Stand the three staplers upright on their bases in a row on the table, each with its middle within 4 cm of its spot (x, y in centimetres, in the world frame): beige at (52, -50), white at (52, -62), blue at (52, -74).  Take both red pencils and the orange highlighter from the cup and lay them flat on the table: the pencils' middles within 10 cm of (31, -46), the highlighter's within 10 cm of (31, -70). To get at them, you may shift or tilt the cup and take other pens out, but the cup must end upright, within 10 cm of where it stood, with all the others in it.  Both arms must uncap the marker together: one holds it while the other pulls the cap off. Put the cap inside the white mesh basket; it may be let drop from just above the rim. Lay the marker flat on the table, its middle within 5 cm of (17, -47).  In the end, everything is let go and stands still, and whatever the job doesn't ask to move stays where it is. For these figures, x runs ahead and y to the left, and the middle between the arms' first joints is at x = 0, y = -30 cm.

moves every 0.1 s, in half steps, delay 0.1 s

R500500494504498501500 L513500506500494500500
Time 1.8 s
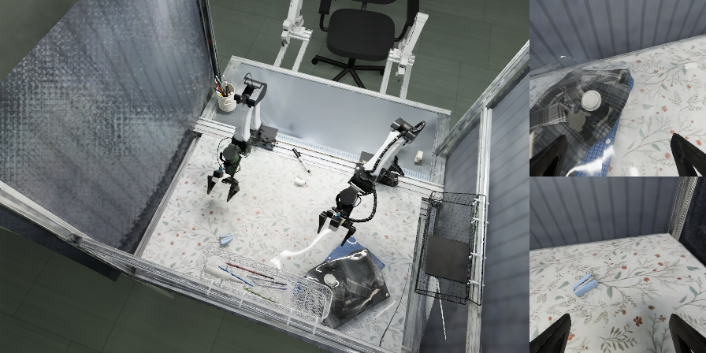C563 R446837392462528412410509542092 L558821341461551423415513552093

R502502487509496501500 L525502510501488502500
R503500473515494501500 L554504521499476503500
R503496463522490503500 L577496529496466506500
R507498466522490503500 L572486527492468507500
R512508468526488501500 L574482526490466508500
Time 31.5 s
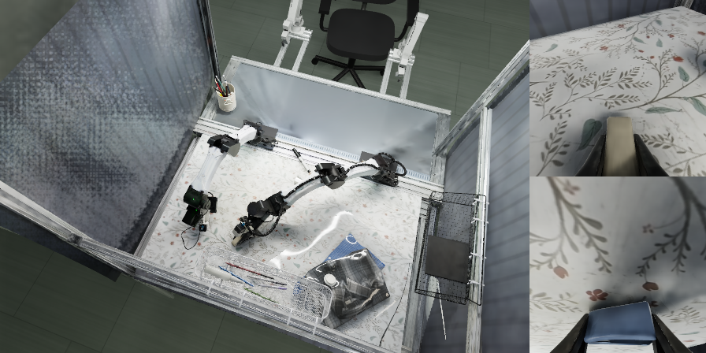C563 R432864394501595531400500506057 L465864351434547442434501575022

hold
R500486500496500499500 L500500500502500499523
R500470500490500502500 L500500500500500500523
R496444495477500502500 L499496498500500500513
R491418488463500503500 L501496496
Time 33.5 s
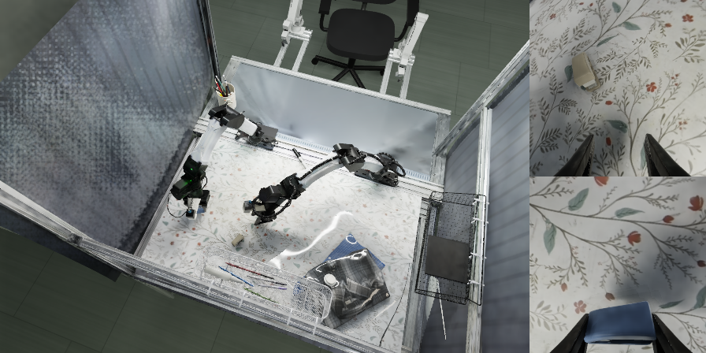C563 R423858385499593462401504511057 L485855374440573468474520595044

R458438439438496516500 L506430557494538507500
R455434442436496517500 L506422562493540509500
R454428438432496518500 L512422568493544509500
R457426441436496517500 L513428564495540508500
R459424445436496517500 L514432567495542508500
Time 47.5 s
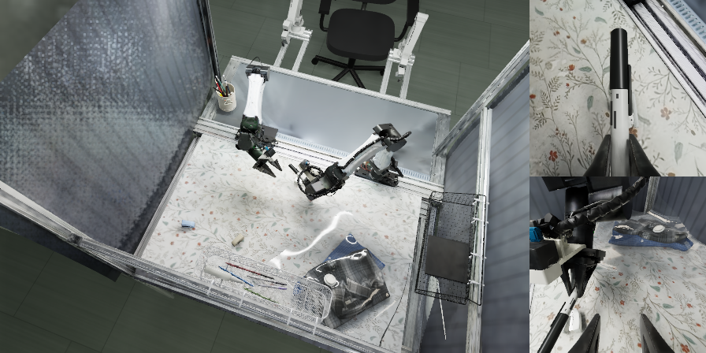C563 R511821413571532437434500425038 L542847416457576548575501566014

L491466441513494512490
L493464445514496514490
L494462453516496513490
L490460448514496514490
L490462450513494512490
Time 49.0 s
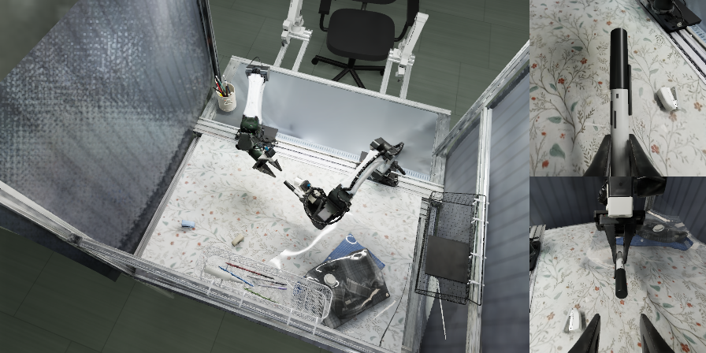C563 R511822413571532437434500425038 L536835391441564549565502576014

L498492501
L499494498
L499496496
L501498496
hold
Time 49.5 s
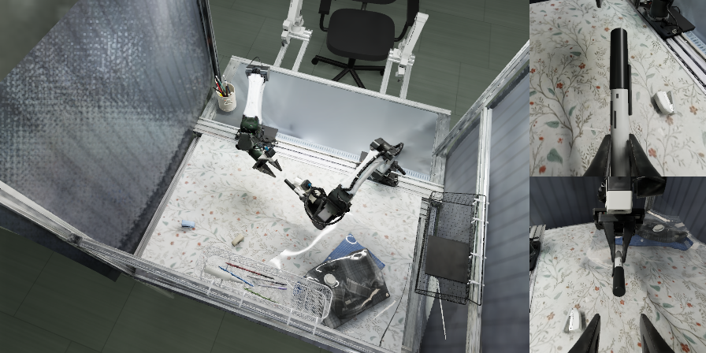C563 R511822413571532437434500425038 L536834392440561552566501575014

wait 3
R505500496
R510502492
R523506481
R529504474
R525500474
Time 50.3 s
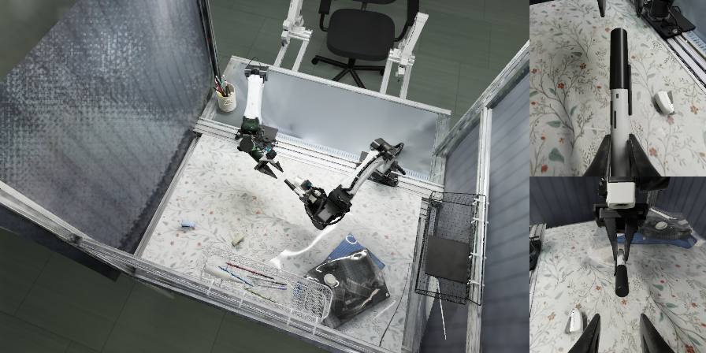C563 R513824412571534439434502425038 L536834392440561551566501575014

R518494472493504498500
R513490472491504499500
R514490476491502499500
R515490477491502499500
R512486481491502499500
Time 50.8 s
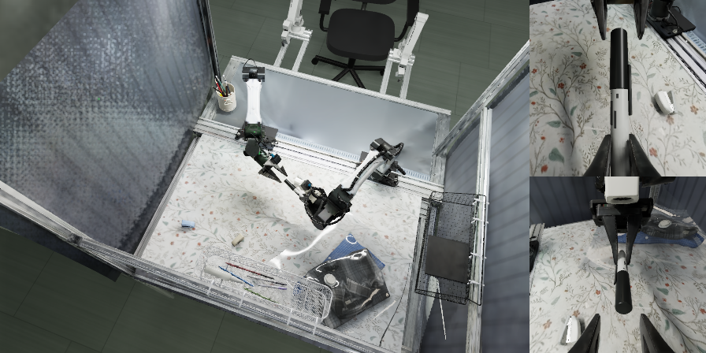C563 R517826408571534439434503425038 L536834392440561551566501575014

R512488481491502499500
R512490481494502500500
R513490483494502500500
R510486486494502500500
R506482487491502499500
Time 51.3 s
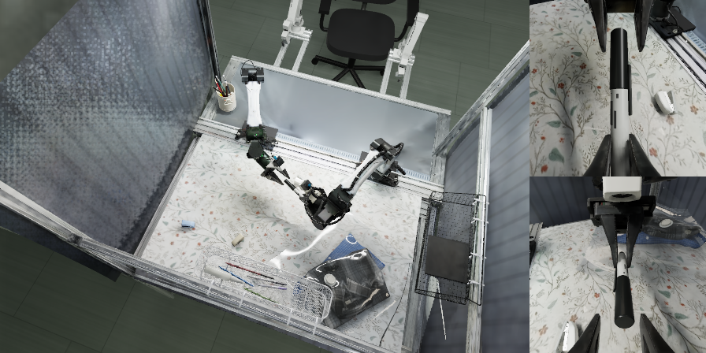C563 R519827406571535439434503425038 L536834392440561551566501575014

R502480489491500499500
R503480490491500499500
R504482492491500499462
R504480492491500499462
R504482494493498498483
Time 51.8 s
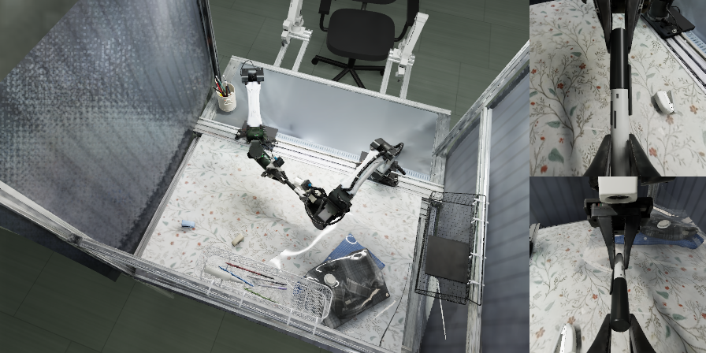C563 R519827405570535438433502426017 L536834392440561552566501575014

R504482494493498498483
R504484494493498498483
R504484494493498498490
R502484495493498498490
R502484495493498498490
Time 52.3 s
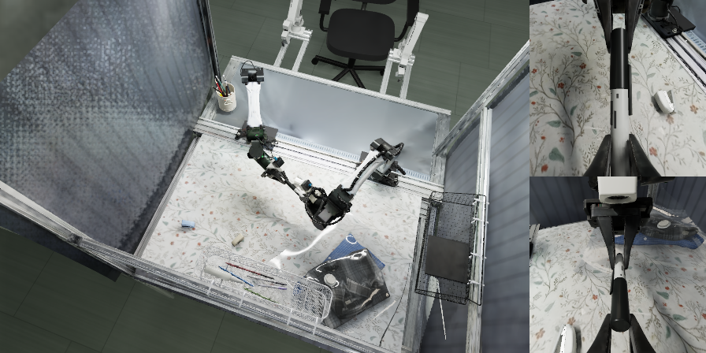C563 R520827405570534438433503426017 L536834391440561551566501575014

R503484497494498500490
R503484497494498500490
R503486497494498500490
R503486497494498500490
R503486497494498500490
R503486497
R501486497
R500486500
R497486503
R487482511
R478480521
R464474535 L502504499
R454472544 L504506499
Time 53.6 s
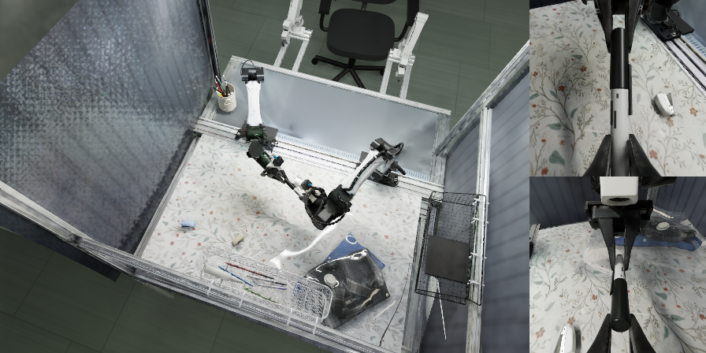C563 R519825406570534437433501426017 L535833392439559552566501575014

R461480538 L510512492496498495490
R461488538 L522520484495496491490
R468496535 L521522488495498491490
R473500536506498500490 L515520501498498490490
R478502534506498500490 L511516507500500489490
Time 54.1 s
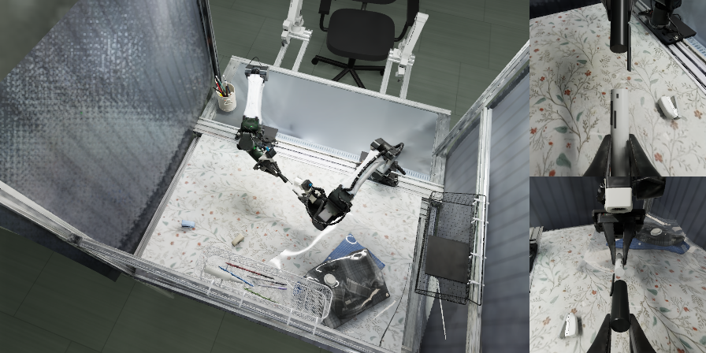C563 R511820411570531436433499426017 L534832391437558552566504575014

R484502527506498500490 L508512505499500492490
R487500522506498498490 L504506505
R489498523505496496490 L499502509
R487518528513498495490 L488484509503504509490
R484546531524502495490 L485476506505504513490
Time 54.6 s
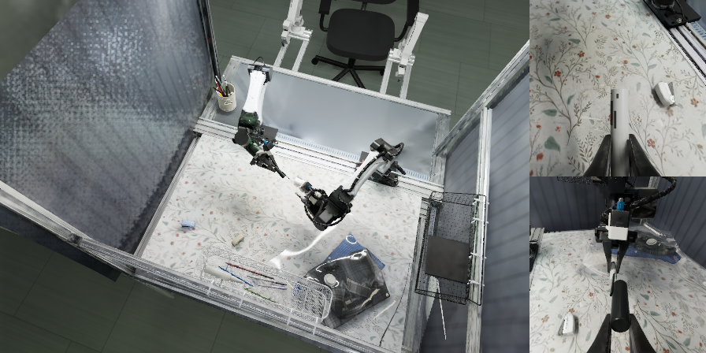C563 R508813413571526434434490425017 L538837390443566549564499577014

R483554534530502493490 L484476504505502513490
R488554532531502493490 L485476501505502513490
R493554528531502493490 L485478501503502514490
R499556526533502490490 L487482498502502510490
R498558524533504490490 L491490499500500506490
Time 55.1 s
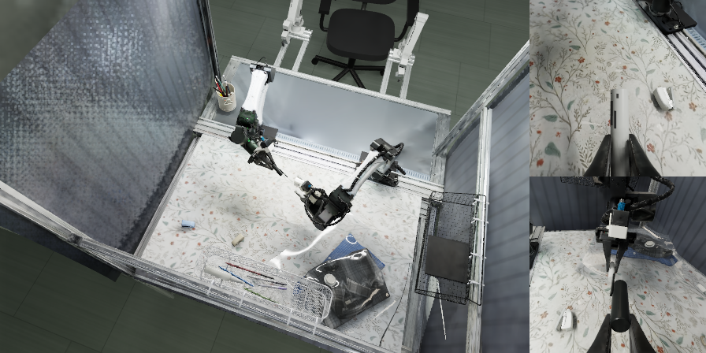C563 R506812414571526435435488425017 L537835391441563551565499576014

R496556523533504490490 L495494498
R496556523533506490490
R497554522531504491490
R501550521527502492490
R502540516523502494490
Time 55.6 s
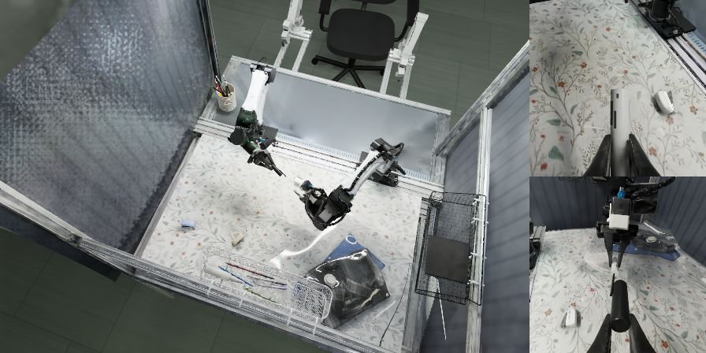C563 R506814415571528435434493425017 L536834391440561551565500576014

R502528512516502496490
R503516508510500498490
R501510504506500498490
hold
hold
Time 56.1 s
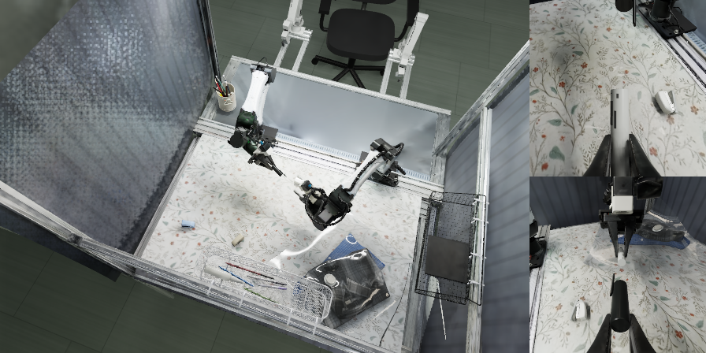C563 R506818418571532438434501425017 L536834391439561551565501576014

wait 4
R490486502498504501490
R479474508496508499490
R467450502491514499490
R460424495485516499490
R466416489485512499490
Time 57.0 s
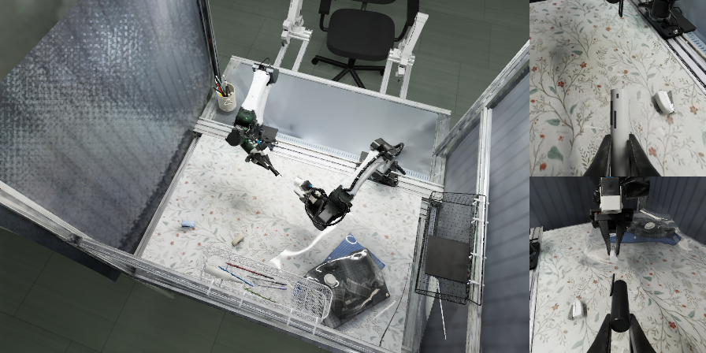C563 R502817418567532433429501430017 L536834391440561551565500576014

R469418473486510497490
R475424460488510496490
R470422447488512496490
R475436454489510500490
R474432446485512501490 L494502507
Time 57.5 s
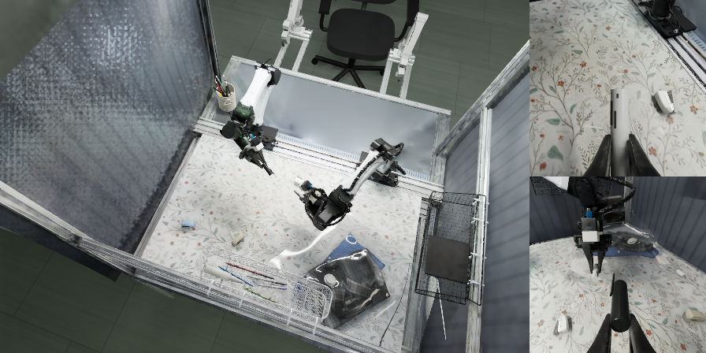C563 R496805412562526426424498435017 L536834391440562551565500576014

R475432437484514502490 L488504513
R471422426482518502490 L482506520499498498490
R477430436482516504490 L483502513
R476426434482518502490 L473504520497496497490
R476424430479518501490 L462506531494494496490
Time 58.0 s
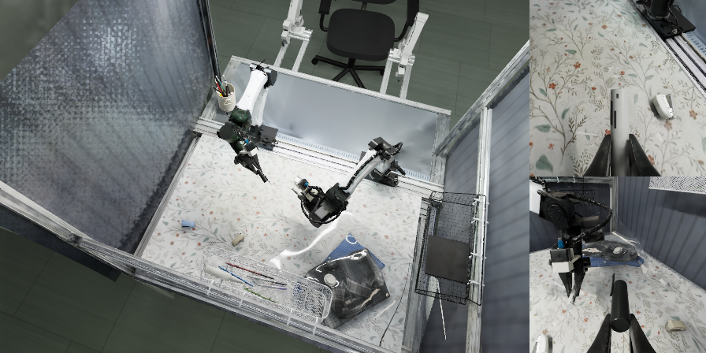C563 R491797401557522421419497441017 L534837395442562552565497576014

R475416420479520501490 L453512545493492494490
R478426435479518501490 L459506534494492496490
R477422436479520501490 L453506530492488496490
R476418434477522500490 L448508532492486496490
R474410422477524500490 L440514541492484495490
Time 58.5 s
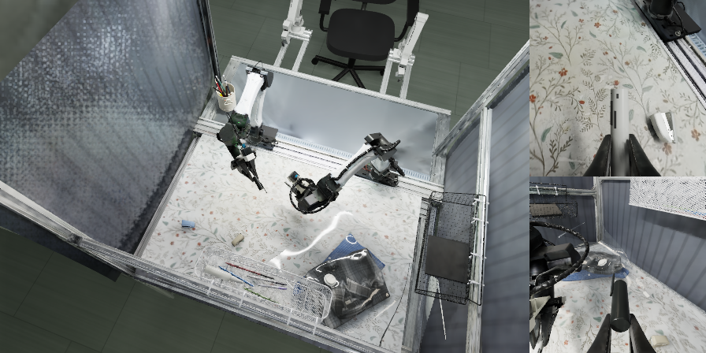C563 R487789389550517415415494448017 L527841405446567551564494577014

R477422436478522499490 L448508534493488498490
R473420438478522499490 L446508533493484498490
R472416436478522497490 L446514533493482498490
R471410426476524498490 L440522539493480498490
R476420441478520499490 L446518533496484499490
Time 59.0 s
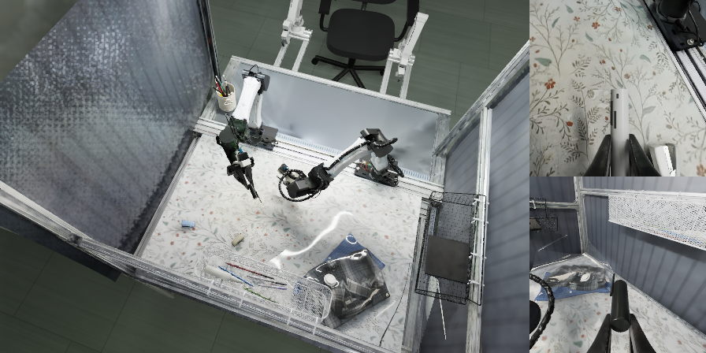C563 R483780376541510410410492458017 L519845416447571546559493580014

R476422441478520497490 L445524531496484499490
R475418437476522498490 L445536529495482498490
R472412425473522497490 L441550537494482496490
R478424440475520496490 L449546529494484496490
R477422442475520494490 L455548523492486496490
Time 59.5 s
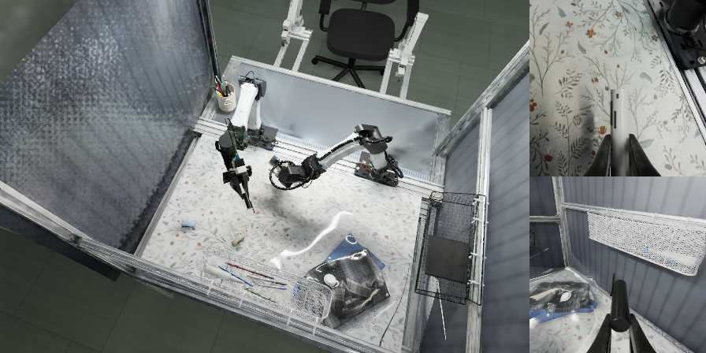C563 R479771363533503405406490467017 L511850428447574541555493584014

R475418439472522493490 L457548510489486498490
R474406429470524494490 L457554510486486497490
R479420444473522495490 L460544502489488498490
R476420447472522493490 L464536500487492500490
R475416443469524492490 L463524492486494503490
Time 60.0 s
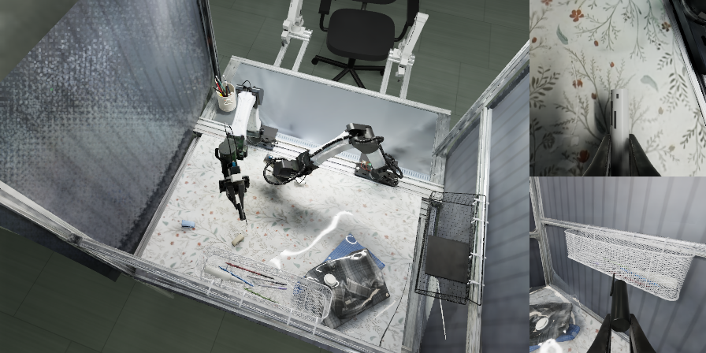C563 R476763351523493403403490478017 L508860434451580535550493586014

R471406432466526489490 L462524488484494504490
R477422449471522491490 L464520490487496505490
R476428451473524491490 L471518491489496504490
R473426448471526491490 L474514488491498503490
R472420440469526490490 L472512489491498505490
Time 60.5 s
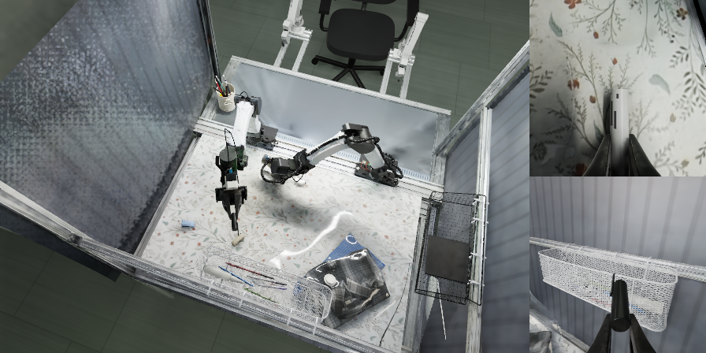C563 R471755339512481403401492490017 L506864434452583530549497587014

R471432432471526489490 L473510491493498505490
R471444432475526490490 L476508492495498504490
R476456447479522490490 L476504492496500506490
R482468456484518491490 L476502492496500506490
R486478461486516490490 L478502491496500506490
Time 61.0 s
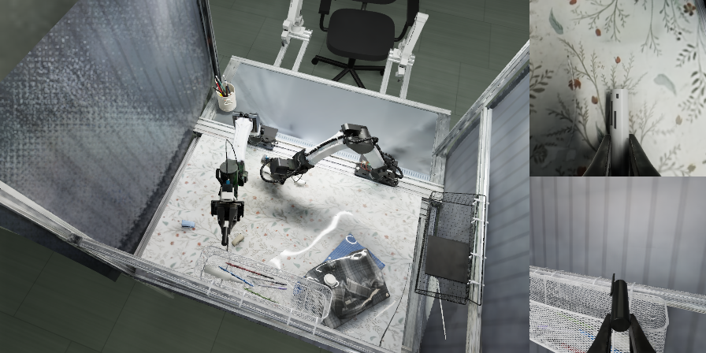C563 R467747325500468405400494502017 L506865434453584528548498588014

R488480462488514491490 L478504491496498506490
R491492465491512493490 L481502494498498505490
R495498476495510493490 L488502496
R495498481495508493490 L492502496
R498496484495508493490
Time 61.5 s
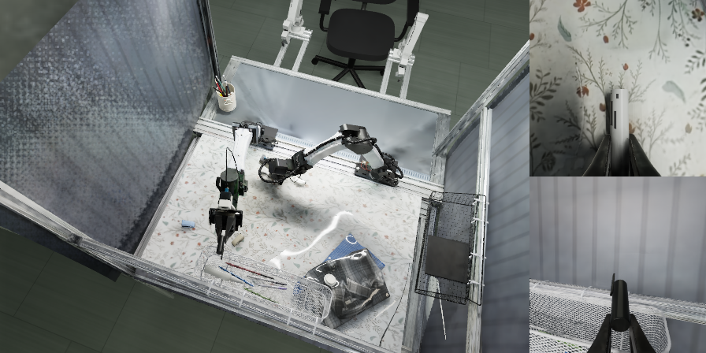C563 R464745318494463407400497508017 L503866433451583526548500588014

R498494484493508494490
R499498481493508494490
R501502478495506493490
R501502480495506493490
R502502487498506494490 L502502499
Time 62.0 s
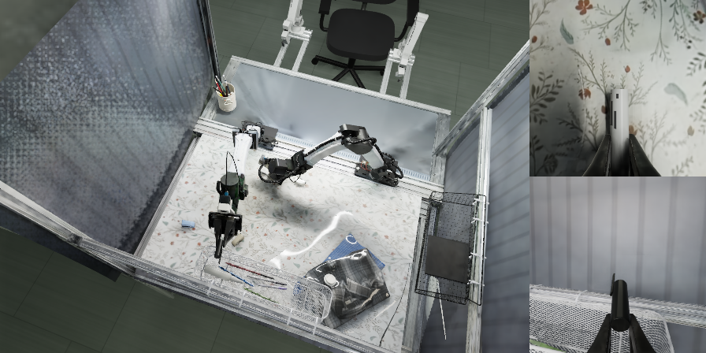C563 R464745315491461408401498511017 L503866433450583526548501588014

R502500493498504494490 L502502499
R503496497496504495490
R504494499496504495490
R504494499496504495490
R504494499496504495490
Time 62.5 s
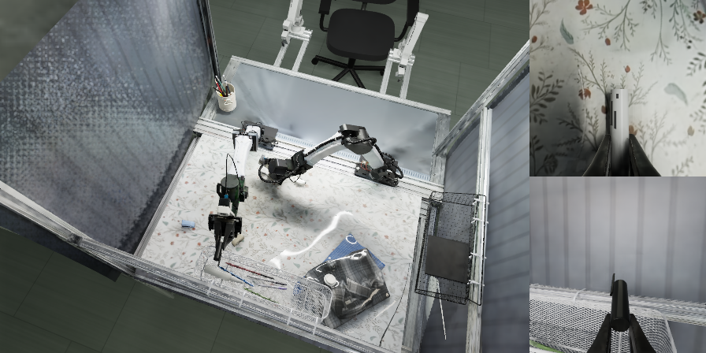C563 R463746314490461408401499512017 L503866433450583526548501588014

R506496498
hold
hold
hold
R496496501
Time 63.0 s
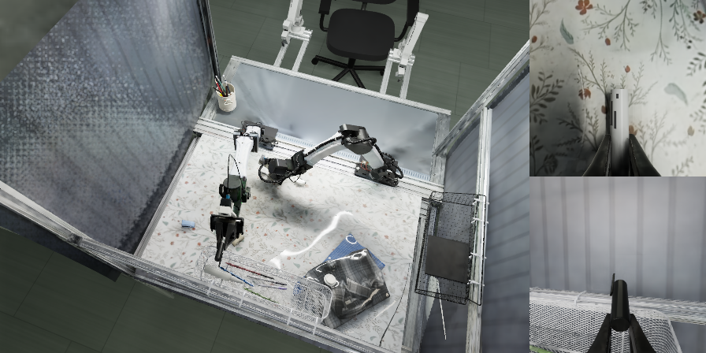C563 R464746313488461409401501513017 L503866433450583526548501588014

R499494503
R499496503
hold
hold
hold
R500500500501500502525 L503502501500500500525
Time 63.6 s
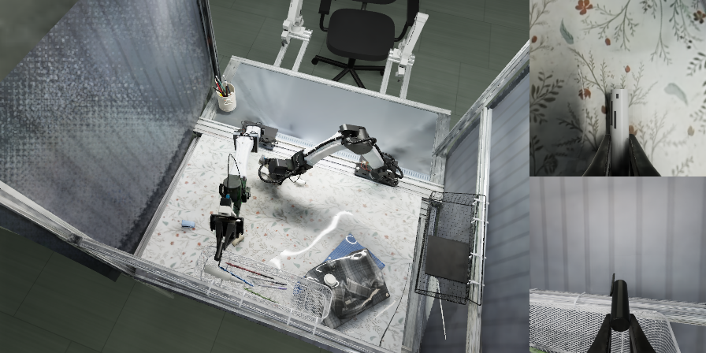C563 R464745314487460409401501513017 L503866433450583526548501588014

R500500500501500502525 L503502501500500500525
R500500500501500502521 L503500501500500500519
hold
hold
hold
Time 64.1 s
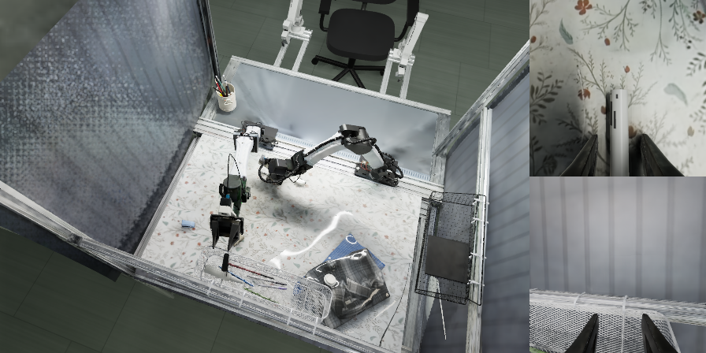C563 R464745314487460409401501513041 L503866433450583527548501588038

hold
R501498508504500501500 L509488497
R502498518506500500500 L514474493503500503500
R507498538515502499500 L533452486506500504500
R512486562521502499500 L550430484508502505500
R512478562518502498500 L547422483508502505500
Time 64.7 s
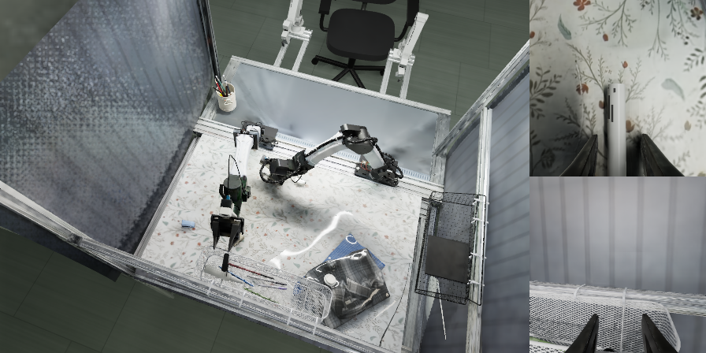C563 R464749315487466407401500514041 L505865432451583527547499588038

R516474573518504496500 L549414482508506510500
R523482579519504495500 L557416486506508511500
R528498581523506494500 L572428486507510506500
R531506580524506491506 L578436486504510505500
R532514576526506488506 L581442487504510505500
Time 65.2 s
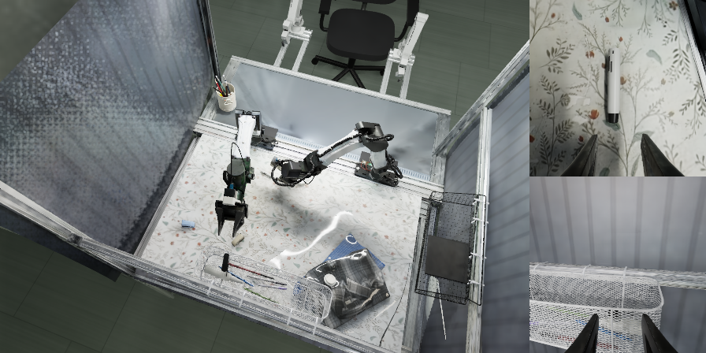C563 R468751326485481403401501515042 L517856426451582528546497589038

R531526574529506485500 L588450489503510503500
R534536569532506482505 L590450488501510504500
R534542564531508480505 L588452489501510504500
R536544563533508479500 L590452488502510506500
R522530549522508484500 L561462497502510506500
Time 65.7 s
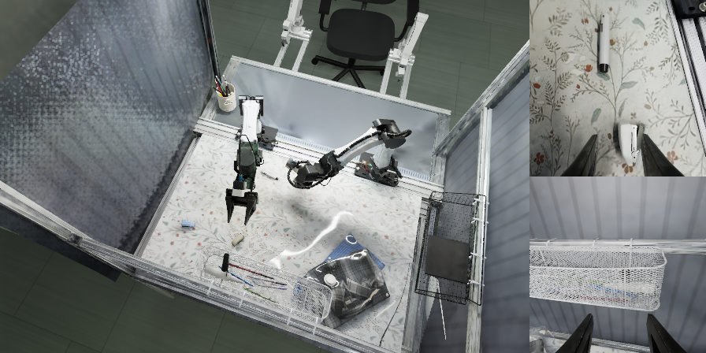C563 R475758337483502402402505517051 L534850421452583529547497588038

R522532549522508484500 L563464498504510505500
R524534553524508483500 L568466501504510505500
R533542560529508481500 L588464495504510505500
R526522552520506484500 L564466500502508506500
R525524557520506484514 L563466504502510506500
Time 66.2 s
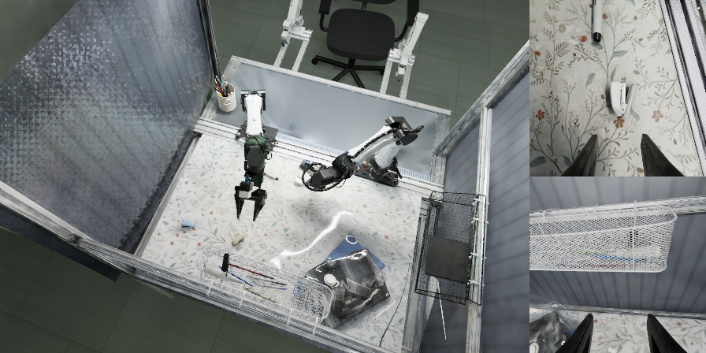C563 R481766343481518404403510521051 L547847418453583529548496588038

R525532561524506483514 L570470504502510506500
R534542569529506481508 L590470501503508503500
R527528556520506484500 L567472503502508506500
R525532561522506484510 L565472510502508506500
R525540568524506483510 L572476512504508505500
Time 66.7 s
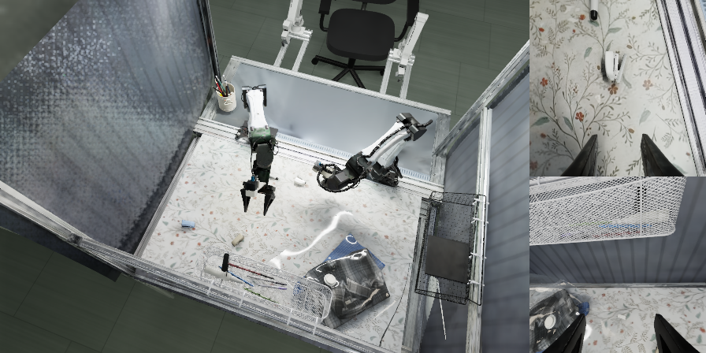C563 R488774351483536408404516524067 L561843414453584527548499588038

R532546576528506483506 L588472506504506505500
R536548581530504483500 L584470508502506506500
R535550583531506480500 L576474515502508506500
R529556585531506480500 L571478521504508505500
R518540566522506485500 L549482523504508505500
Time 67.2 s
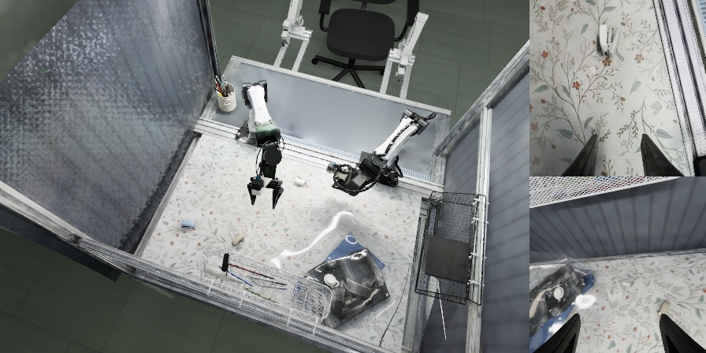C563 R495784362487554417406521529074 L575841411452584524546501589038

R520542565523506487500 L537482525504510505500
R524542566524506485500 L530484523505510507500
R534552575528506483500 L533484520505506507500
R525536563523506487500 L525484521505504507500
R526538565523506487500 L517484524505506507500
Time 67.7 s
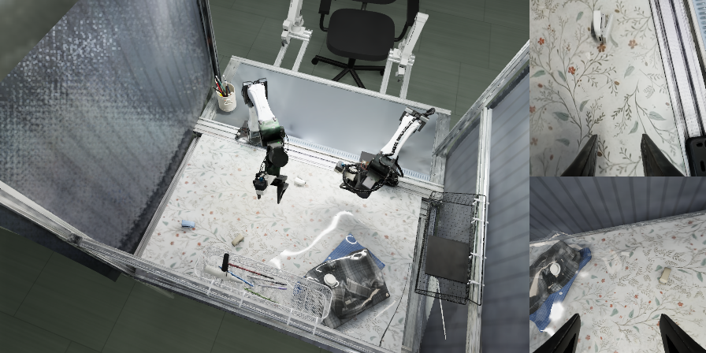C563 R500794370489567426409523534074 L582840410452585524546502589038

R529540568524506485500 L513486523505506507500
R538552575530506483500 L514486520505504507500
R527536562523506487500 L511486519505504507500
R528536564525506487500 L507486519505504507500
R531540567527508486500 L503486520507504506500
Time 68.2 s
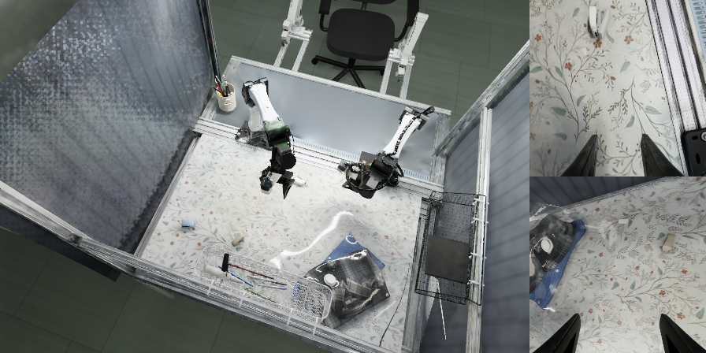C563 R507803380493579439412523541074 L585839411453585524547502588038

R542552578532508484500 L501486519507502506500
R532540565526506488500 L501486519505502509500
R530542566527506488500 L500486517505502509500
R532544569530508489500 L499488515505502507500
R540554581536508487500 L500492511
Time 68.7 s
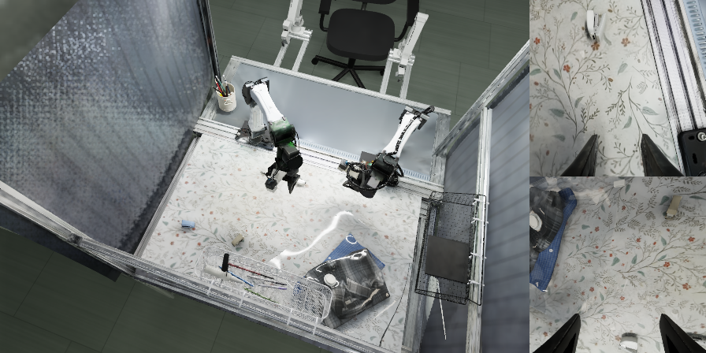C563 R514810389498587451415524547074 L585838412451584525548502588038

R545558588539508486500 L498498507
R543562589542508487500
R540560586542508487500
R540562586544508486500
R541566587546510485500
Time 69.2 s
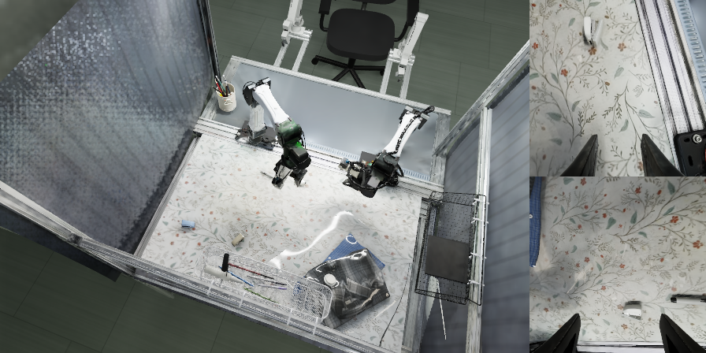C563 R523819401505595469418522553075 L585838413450583527549501587038

R537560582545508488500
R535564579545508488500
R535568577545508488500
R531566572543508490500
R530570564541508491500
